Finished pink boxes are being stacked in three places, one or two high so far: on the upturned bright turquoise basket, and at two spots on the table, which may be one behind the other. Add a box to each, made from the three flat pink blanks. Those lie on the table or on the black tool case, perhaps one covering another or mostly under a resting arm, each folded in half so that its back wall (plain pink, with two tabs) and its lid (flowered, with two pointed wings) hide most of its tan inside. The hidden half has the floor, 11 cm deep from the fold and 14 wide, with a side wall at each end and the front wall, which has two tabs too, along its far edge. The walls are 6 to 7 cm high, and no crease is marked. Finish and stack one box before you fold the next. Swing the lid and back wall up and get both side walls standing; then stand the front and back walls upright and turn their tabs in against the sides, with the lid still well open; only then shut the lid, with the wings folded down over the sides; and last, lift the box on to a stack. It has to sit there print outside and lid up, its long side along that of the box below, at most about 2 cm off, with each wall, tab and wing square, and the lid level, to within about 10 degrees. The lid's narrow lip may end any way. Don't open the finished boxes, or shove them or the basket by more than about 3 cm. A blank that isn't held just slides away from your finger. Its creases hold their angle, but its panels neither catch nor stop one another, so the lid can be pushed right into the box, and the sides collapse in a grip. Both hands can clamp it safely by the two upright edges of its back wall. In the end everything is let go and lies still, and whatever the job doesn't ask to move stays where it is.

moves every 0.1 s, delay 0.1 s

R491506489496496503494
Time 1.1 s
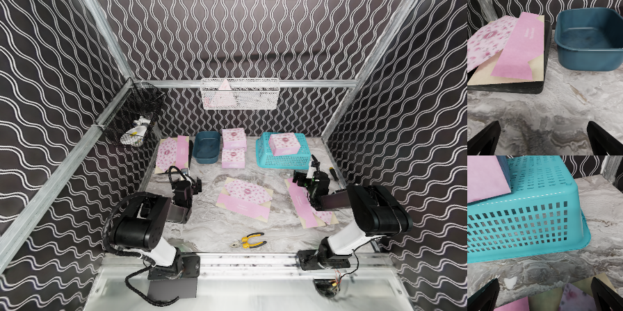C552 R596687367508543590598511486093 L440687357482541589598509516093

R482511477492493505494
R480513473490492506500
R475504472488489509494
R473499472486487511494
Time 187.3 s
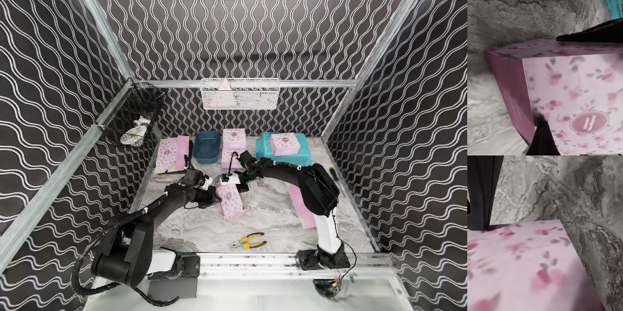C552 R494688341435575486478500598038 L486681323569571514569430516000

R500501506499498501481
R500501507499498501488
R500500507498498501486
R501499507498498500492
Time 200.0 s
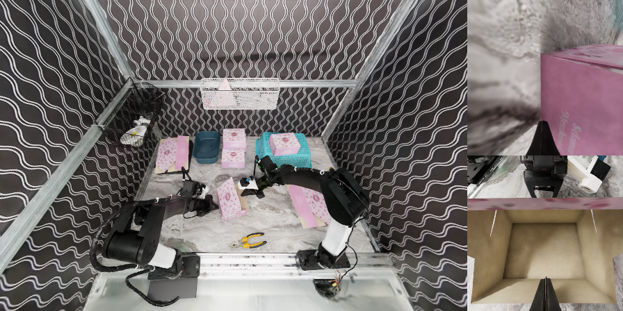C552 R509683331423561480475499597000 L481698321568572517569430521000

R502504498
R502503498
R501502498
hold
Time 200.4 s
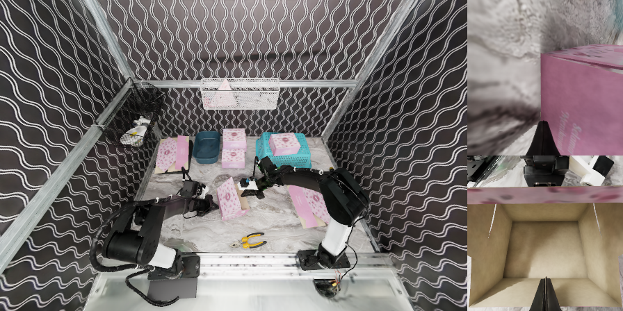C552 R510684330423561480475500597000 L481698321568572517569430521000

hold
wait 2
R505493500499499502500
R509487500499499504500
R522487504496499510500
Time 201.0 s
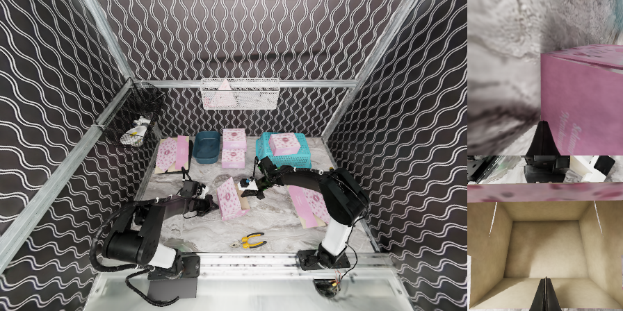C552 R510684330424561480475501597000 L481698321568572517569430521000

R533486507495499517500
R528500511495499522500
R514509509496497524500
R500511506498496521500
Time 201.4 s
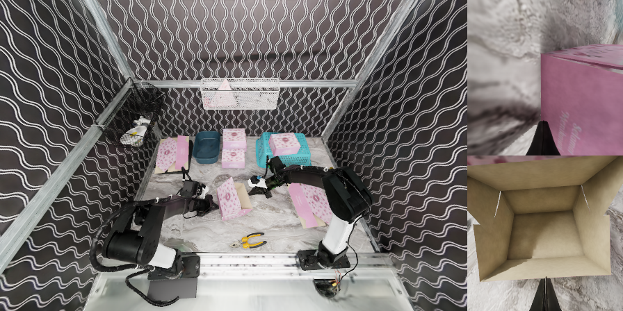C552 R520686334417551480479504598000 L481698321568572517569430521000

R490507499500495516500
R486498497503497512500
R483491497504498510500
R482492495502498507500
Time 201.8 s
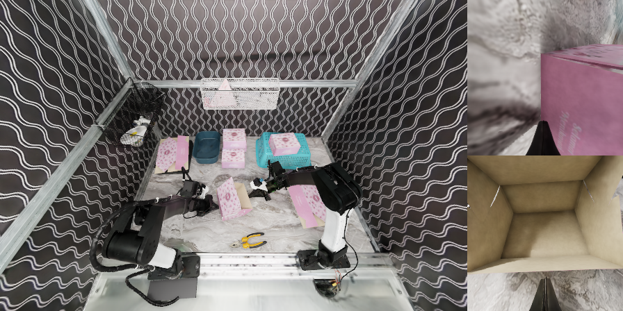C552 R518692333412542477476504597000 L481698321568572517569430521000

R484490496501498506500
R487489497501499505500
R490490497500500504500
R490491497500500503500
